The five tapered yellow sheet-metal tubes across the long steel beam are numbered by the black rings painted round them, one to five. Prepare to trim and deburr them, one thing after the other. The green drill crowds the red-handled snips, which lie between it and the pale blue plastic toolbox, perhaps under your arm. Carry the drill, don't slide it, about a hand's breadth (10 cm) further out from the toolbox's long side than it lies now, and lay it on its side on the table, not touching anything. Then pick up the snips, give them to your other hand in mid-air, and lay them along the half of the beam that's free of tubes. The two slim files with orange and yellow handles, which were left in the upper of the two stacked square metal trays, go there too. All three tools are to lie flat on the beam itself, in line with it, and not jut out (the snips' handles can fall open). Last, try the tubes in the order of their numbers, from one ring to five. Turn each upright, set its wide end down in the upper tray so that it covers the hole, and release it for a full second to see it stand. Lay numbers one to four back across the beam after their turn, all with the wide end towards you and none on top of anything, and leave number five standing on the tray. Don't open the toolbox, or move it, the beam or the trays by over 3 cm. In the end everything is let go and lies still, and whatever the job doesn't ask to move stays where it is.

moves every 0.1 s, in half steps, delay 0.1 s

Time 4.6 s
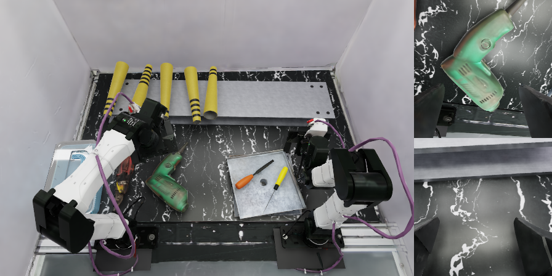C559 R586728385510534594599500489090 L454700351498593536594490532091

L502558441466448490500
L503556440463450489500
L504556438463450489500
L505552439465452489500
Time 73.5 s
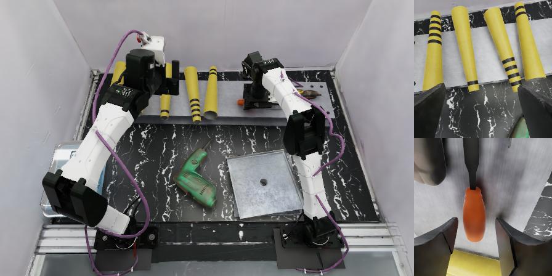C559 R534717418507597522498522402045 L459661401513546588599501485087

R499402477511490500500 L483584548468488502493
R503404471513482495500 L484580545468490502493
R509410468511474491500 L483580544468490500495
R514426466510468487506 L481584543466490501493
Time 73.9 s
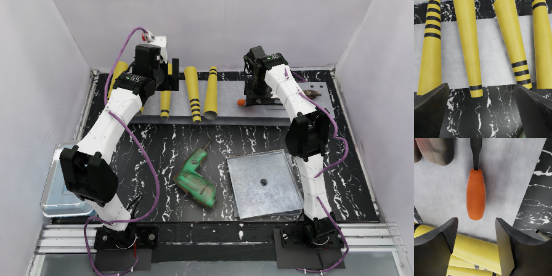C559 R534707416506596526502526403045 L457673411508557582600501490080

R519446462506466482506 L481588543464488502493
R523458460505464481500 L482590540464490502494
R526458463506464478500 L481592538464488502493
R525454466509462479500 L480592534462488503494
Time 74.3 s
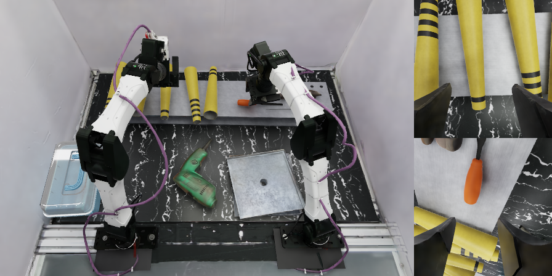C559 R537700411507595529519528406050 L455684421503567574600500495074

R523450473511464480500 L480584530464488502495
R526446470512460478506 L481578523466490501500
R532444467513456475506 L481572512467492503500
R537444463513454473508 L483552496473494503500
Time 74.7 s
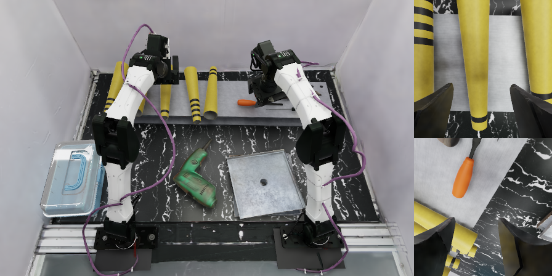C559 R540696406510594533538527411053 L454695430500575566600500500069

R540442460514452470500 L487534484479496502500
R542444461514450470506 L489522472483498501500
R545448462513450469500 L491510478487498501500
R546452464512450467506 L491508482489498500500
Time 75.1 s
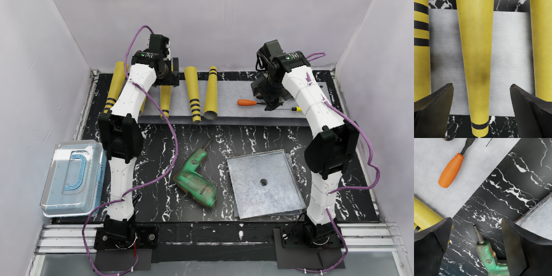C559 R545689399512592538560524424061 L453700431499579561600500501069

R546454464513450464500 L489506483492498501500
R546458464511452465505 L490510487492498501500
R547460468511456465500 L494512490494498500500
R537466480511466474500 L496510491
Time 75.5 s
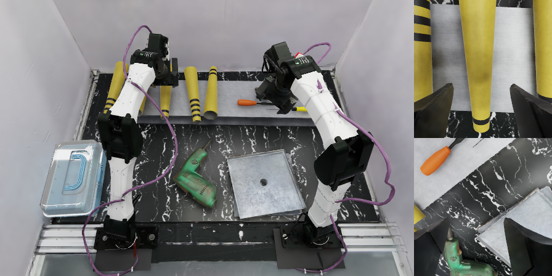C559 R551684392515589544579516441066 L452699429498581559600501502069

R533472484510470476500 L500508496
R528476489509476479500 L501506497
R527480491509478479500 L501506497
R526478494510482483500 L501506497
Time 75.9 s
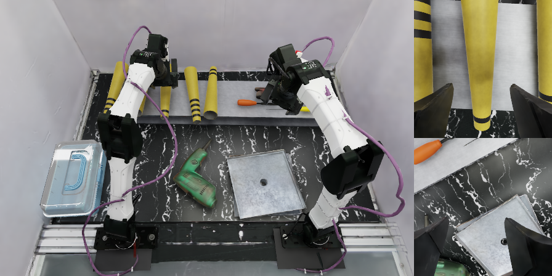C559 R555681388516586548589508455067 L452700429498581558600501502069

R520478496509486485500 L500502500
R519480499508488488506
R519480499508490488505 L502492504
R518484497508490488500 L502492504
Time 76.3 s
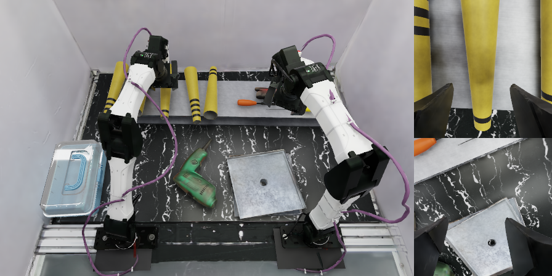C559 R557679386517585550593503462070 L452701428498582557600501502069

R518482497509490490500 L502492504
R515482500510494492500 L502492504
R511482506509498496500 L502492504
R508486510507500497500 L502492504
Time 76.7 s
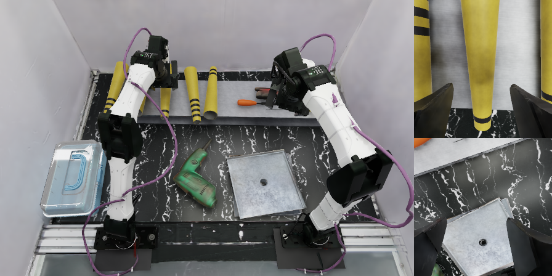C559 R559679384518584551595500467072 L452701428498582557600501502069

R506490510507502497500 L502492504
R506490510508502499500 L502492504
R506490510508502499500 L502492504
R506492508506502500500 L501494502
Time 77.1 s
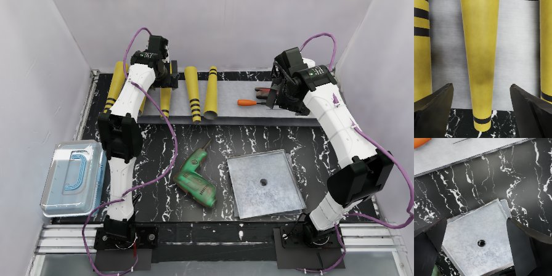C559 R559678384518583552595499468072 L452701428498582557600501502069

R505492507 L501494502
R503494503 L501494502
R503496501 L501494502
L500494500
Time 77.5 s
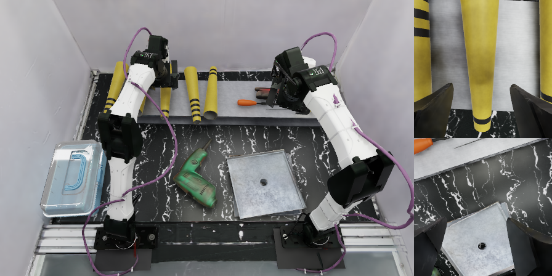C559 R559678385519582554595499467072 L452701428498582557600501502069

L500494500
L500494500
L500494500
L500496500
L500496500
L500496500
L499500507511500500500
L497504514520498501500
L497532525518498501500
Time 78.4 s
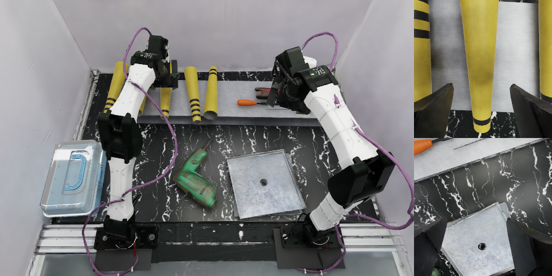C559 R559677385519582554594500467072 L452702429498581558600500502069

L497552540516498502500
L496548543512498502500
L494566537506498504500
L490586534
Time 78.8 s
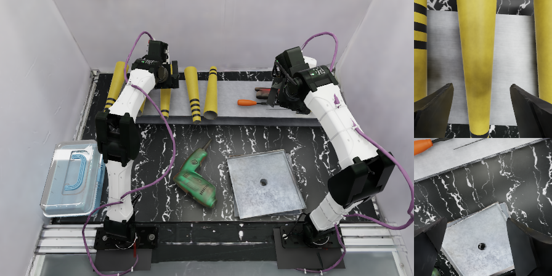C559 R559677385519582554594500467072 L453703432500576565600498503069

L488596529494498507500
L486602523490498506500
L486590512488498507500
L487570505490500506500
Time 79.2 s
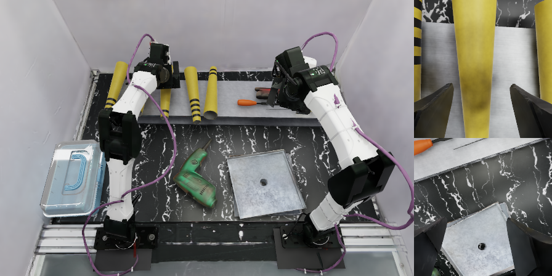C559 R559677385519582554594500467072 L453709437499574567600498503069

L489556500492500506500
L489552500492500506500
L488552498492500506500
L488554496490500506500
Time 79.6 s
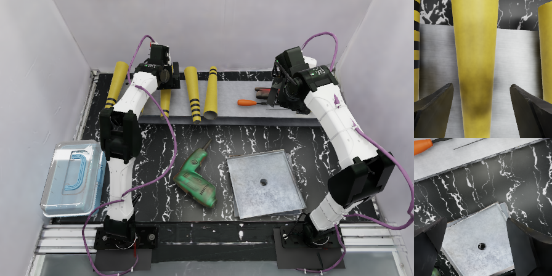C559 R559677385519582554594500467072 L453709437500574568600498503069

L490552496490500506500
L491544495492500506500
L494526496495500504460
L497504499499500503460
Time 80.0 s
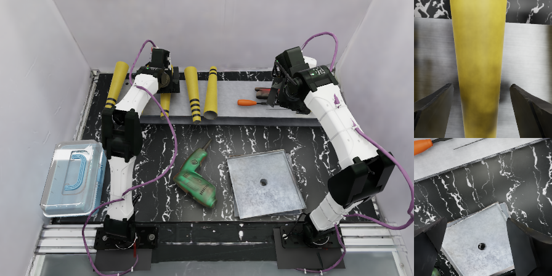C559 R559677385519582554594500467072 L452717437498577564600500503064

L500488504502498499460
L499488503502498499460
L501488502502498499460
L501488502502498499460
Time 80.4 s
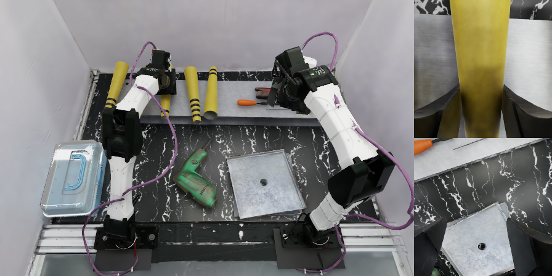C559 R559677385519582554594500467072 L452718436498577564600501503044

R486492493506494500500 L501488502
R472486485513488499500 L501488502
R451474470524478501500 L501488502
R434466460535468501500 L503490503
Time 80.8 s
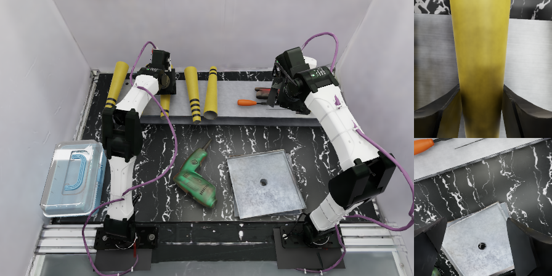C559 R558676384518581556595500469072 L451717436497577564600501503044

R448472474530474499500 L503492501
R447468476535474501500 L502474495
R446472479537474500500 L503458486504500498490
R456492483529480497500 L501458487
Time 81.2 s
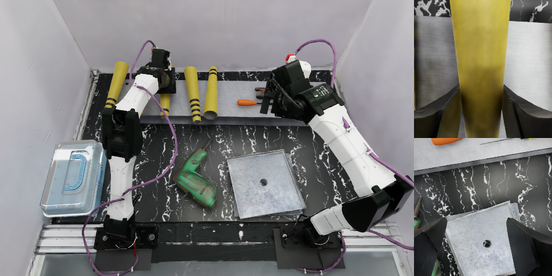C559 R550671376507572569598506483072 L451716437497577564600501503044

R455482480530478500500 L503434481
R464476487532482504500 L502404473507500497490
R461482479531480502500 L504374468510500498490
R465488484524482501500 L503378475514500496490
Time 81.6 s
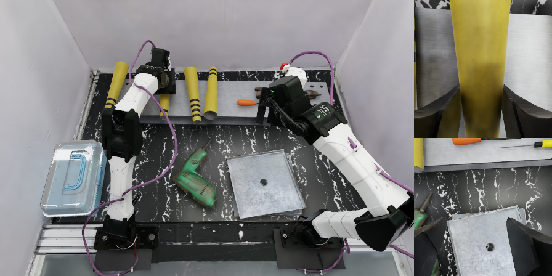C559 R544669371498563578600509495072 L451715434496579561600502504044

R465484484528482504500 L505368474516500496490
R469488483528484504500 L503374471514500496490
R463492472528480506500 L504378464510502498490
R467486479524484505500 L506400467508502499490
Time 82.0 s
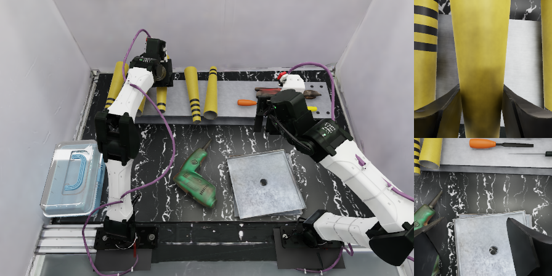C559 R540667365489554583599511506072 L450700432497576565600500505044

R470484480527484508500 L516398461508502494490
R470488475528484510500 L529394455509500490490
R468498465528480510500 L540388451507500486490
R467490457534478514500 L567400446506500474490
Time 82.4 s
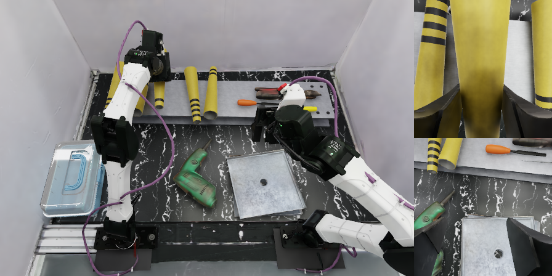C559 R537665359479544587598514517072 L450690430497575566600499506044

R467482457537478517500 L587420443504500464490
R469486467534480514500 L584450446500500463490
R470482469536482513500 L592466445496500458490
R471482471540482512500 L598476444492498454490
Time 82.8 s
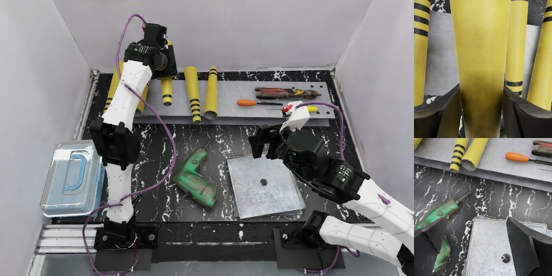C559 R534663350464527589593518532072 L461680425506572569598484508044

R471488473534484510500 L589482448491498458490
R474482474539486505500 L594476446491498456490
R476474479543490504500 L597468442492498454490
R476480484539492501500 L586464447493500457490
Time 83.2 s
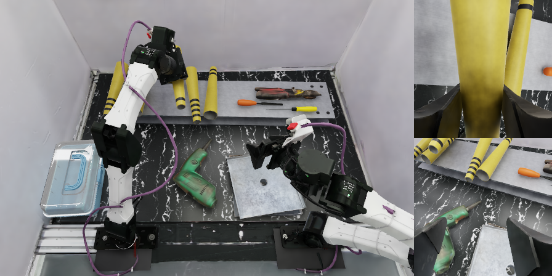C559 R531662345455513588589516543072 L470681420514575565595470513044

R481480495541498494500 L590462441492500454490
R484470504544504491500 L594458439491498452490
R485472506539506490500 L584462446491500456490
R485474511536510483500 L590456441490500454490
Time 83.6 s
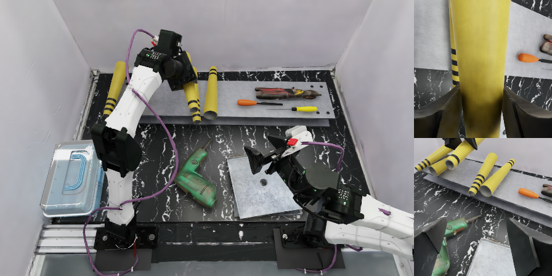C559 R529658342453495588588504548072 L482680412526576560586454520044

R486474514536516477500 L594454439489500453490
R486482514529514477500 L580460443489500459490
R488490512528516473500 L584456435486500456490
R494490511529518471500 L586452432485500454490
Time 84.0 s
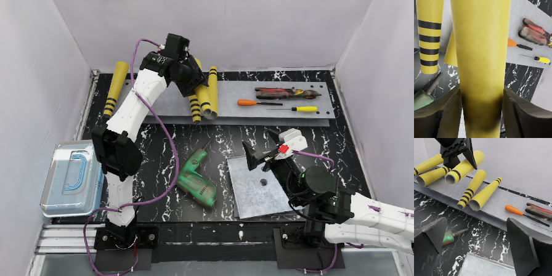C559 R528654344457488589590491542072 L490678406535575555579444526044

R492494508524516475500 L572456440485500459490
R493496505521514478500 L576452432482500457490
R495502504516512481500 L581450428479500455490
R494506502511508485500 L568458433482502462490
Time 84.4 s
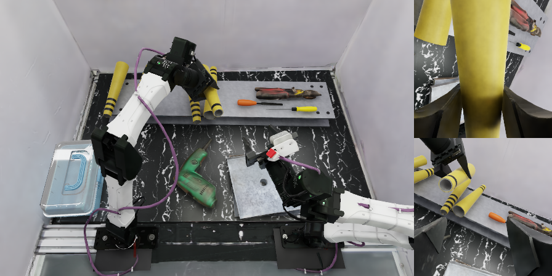C559 R528652345463482591592477533072 L499676400545574550568435535044

R494510500508504488500 L573456425479502459490
R492510497506500493500 L573452420476502458490
R488514496504498494500 L560456430478502463490
R485518495502496495500 L563452422475504461490
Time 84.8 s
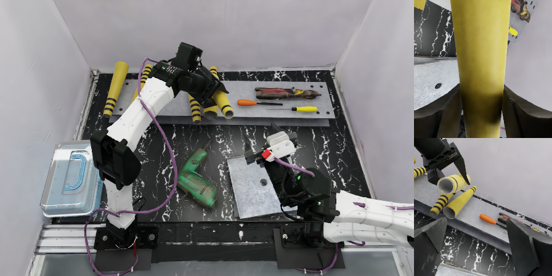C559 R529651346467481592592472527072 L507674392554573542557432545044

R484520498500496496500 L560452421473504461490
R486518497500496496500 L552458427475504467490
R488510498 L549458426476504469490
R493504499 L545458430479506470490
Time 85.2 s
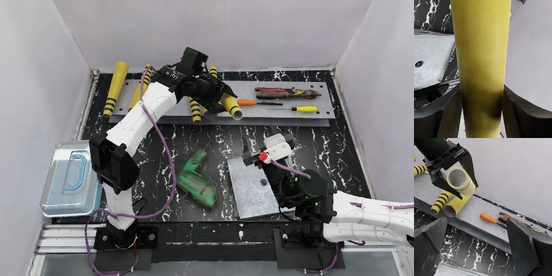C559 R527654346466481592591470528072 L515671383562570534547432556044

R497498499 L538462435480506472490
L536462440481506475490
L531464448486506478490
L527468450490508480490
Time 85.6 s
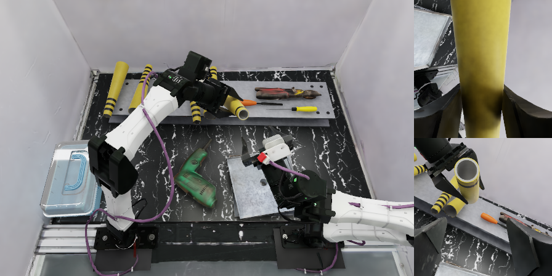C559 R527653346465481592591470528072 L518669379566569529541434563044

L523470451491508482490
L521470452491508482490
L521470452491510482490
L521470452491510482490
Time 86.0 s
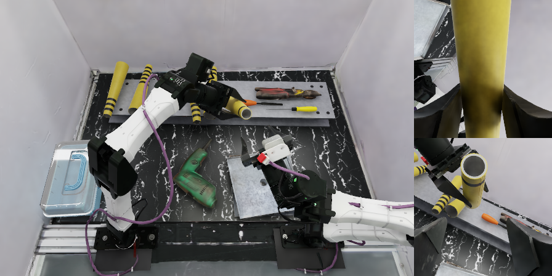C559 R527653346465481591591470529072 L520669376569568526537436567044

L518472456493510483490
L515474459496510486490
L513474464499510487490
L512474467502510488490
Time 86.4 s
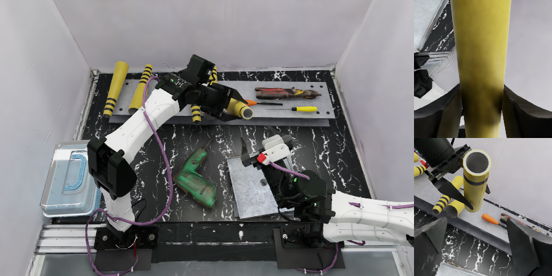C559 R527653346464481591591470529072 L521668374570567524536438570044

L512476467502510488490
L512476467502510488490
L510476472502510490490
L508480482503508492490
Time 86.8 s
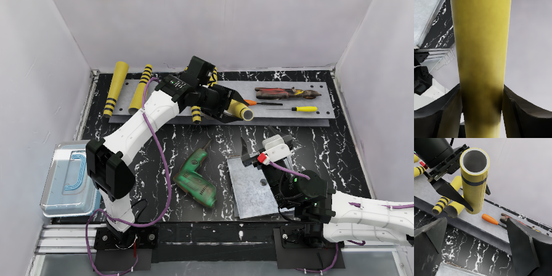C559 R527653346464480591591470529072 L522667371572566522536437569044

L504492494500504496490
L501504502
L499510503
L500512504
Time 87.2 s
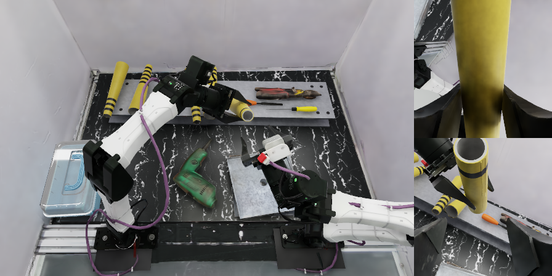C559 R527653346464480591591470529072 L523664369575562521535435568044

L498510505
L500508504
L500508504
L500508504
L500508504
L500508504
R487482521 L500508504
R474464541 L500506504
R472462542 L499506503
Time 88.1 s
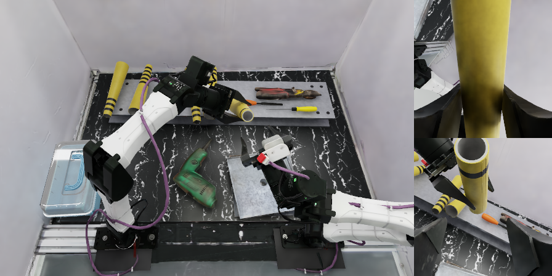C559 R527653346465481592591469529072 L523664369575563521535435568044

R464446543502498504500 L499506503
R461448538502494504500 L499506503
R469444535502496506500 L499506503
R475444530504496509500 L499504503
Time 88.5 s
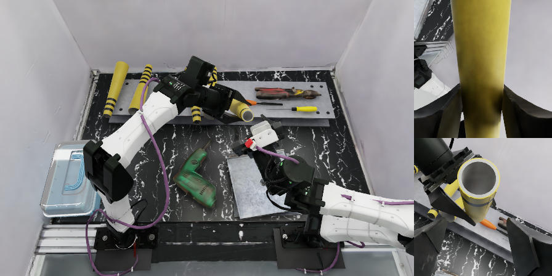C559 R522650354465483592590466528072 L523664369575563520535436568044

R483460516501496508500
R488470507501496508500
R493472503501498508500
R496470502503498507500
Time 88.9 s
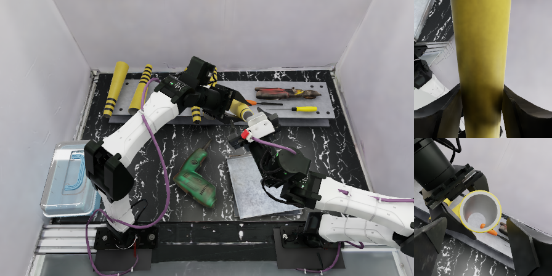C559 R520648356464483592590466529072 L523665370575563520535436568044

R497470503503500507500
R497470503503500507500
R499474503503500507500
R501484502
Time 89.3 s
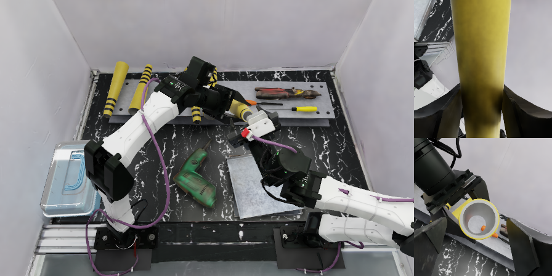C559 R519646356464482592590468529072 L523665370575563520536436568044

R501494502502500504460
R501496502501500502460
R500496500501500502460
R502496499501500502465
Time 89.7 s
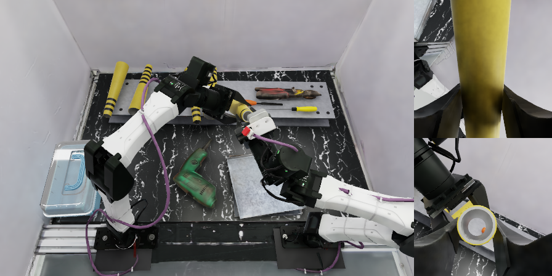C559 R519645357464482591590468529035 L523665370574564520536436568044

R502496499501502502465
R503496501501502502466
R502496499
R502496499
R503496501
R502496499
R500496500 L502498499502500499530
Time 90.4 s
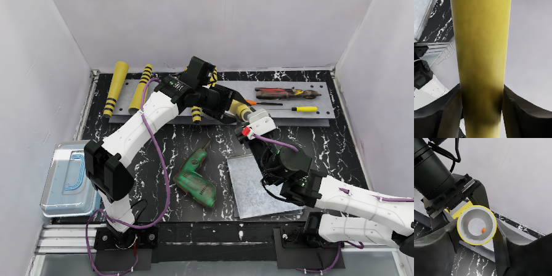C559 R519645357464482591590468529035 L522665370574564520536436568044

R500496500 L502498499502500499530
L502498499502500499529
R501494497 L501498502502500499505
R503492497
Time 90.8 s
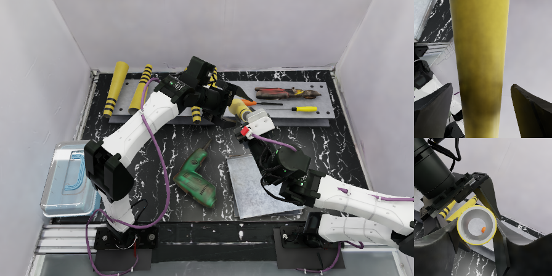C559 R519645357464482592590468529035 L522665370574564520536436568071

R502492499
R502494499
R502496499 L483496505
L463492511
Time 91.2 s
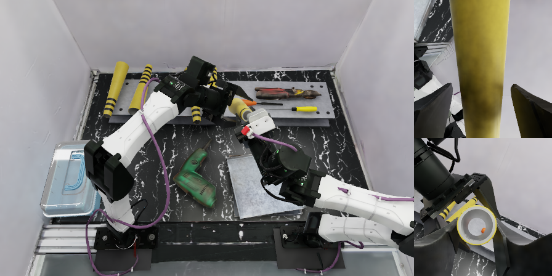C559 R519645357465481592591469529035 L523665370575563521536436568071

L437486515
L414480518
L406476513
R508504494493494499490 L422476493511510506500
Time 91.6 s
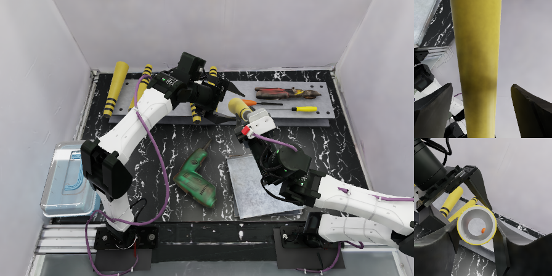C559 R519645357465481592591469529035 L515664375574563523534435568071

R513508490488490496490 L443480476524516512500
R525518481477482492490 L471490462535522518500
R529530475467474488490 L488498460541522520500
R527548471457466481490 L497510462543520526500
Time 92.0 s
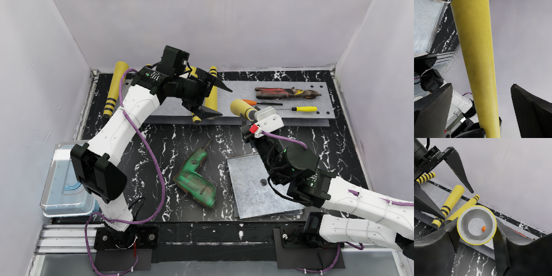C559 R523642355462484591590471532035 L507660376573562528539428557071

R523566467451460477490 L505522465544520527500
R517584463445458473490 L507526471546518527500
R515596457442454470490 L507524480547516526500
R518600454438454471490 L504518483549514525500
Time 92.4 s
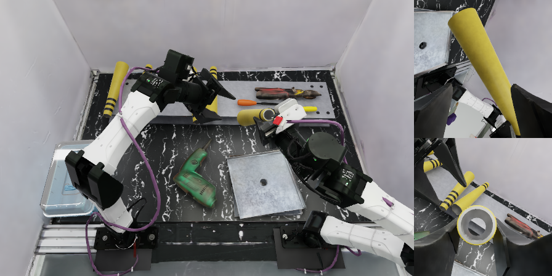C559 R531643353451499587584474547035 L508661371570563534552423536071

R522600450437456474490 L505510485551514524500
R527606445435460479490 L503508486551514524500
R529612440435462484490 L502508488552512526500
R515592448448468489490 L498508494539508521500
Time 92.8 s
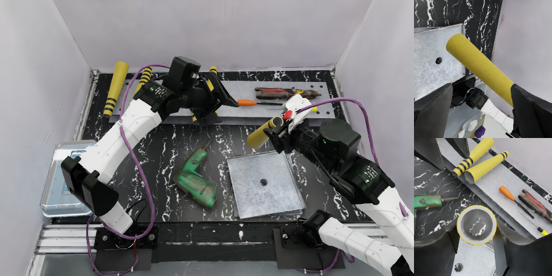C559 R538652350441524577575479563035 L510661368567561542562423513071

R514594455455480495490 L498508494535506518500
R513592464462490498490 L497508497534506519500
R519596473467500499490 L496510495534506519500
R525602483469508498490 L498504490539508521500
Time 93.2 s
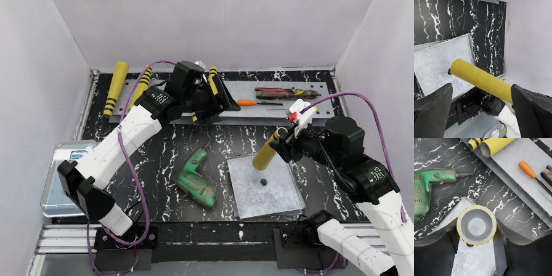C559 R543662345438538568571490570035 L511661367564558550569428495071

R519600488469508498490 L497502488543508521500
R510576492474506500490 L495498487549508523500
R504558494478504500490 L495494489551506524500
R500542494483500501490 L492492492554504525500
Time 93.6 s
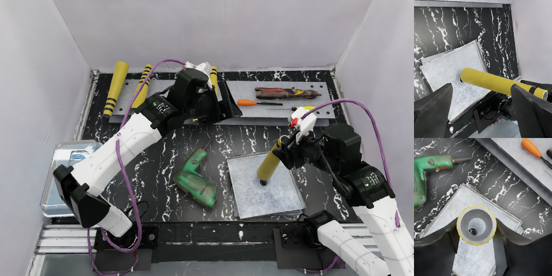C559 R545670345441543568574494567035 L511660364563554556574436479071

R498538494485500500490 L491490495554504525500
R498538494485498500490 L487490495555502527500
R497538493485498500490 L485486495555500527500
R498534494487498499490 L482484494555498527500
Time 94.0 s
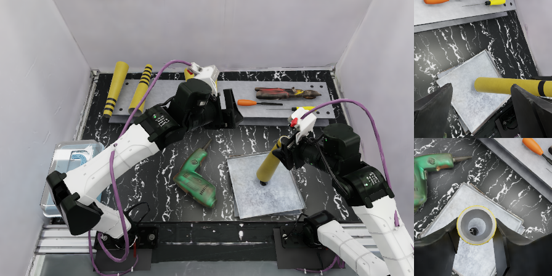C559 R545671344441544567574496567035 L511657362560546565578451461071

R500524494489500500490 L480482493553498528500
R500512496 L475480493553496530500
R501506497 L473480492553494528500
L475488497540492523500
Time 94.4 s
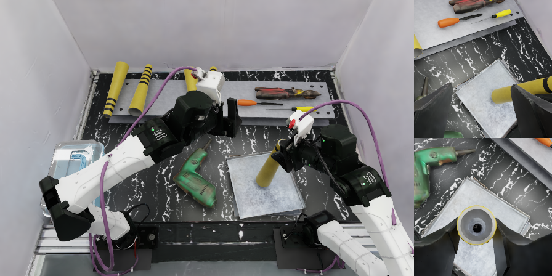C559 R545674344441547565574499568035 L509654359558535574582472449071

L476490499534490520500
L477492503528490516500
L480500498527492517500
L482502494522492517500
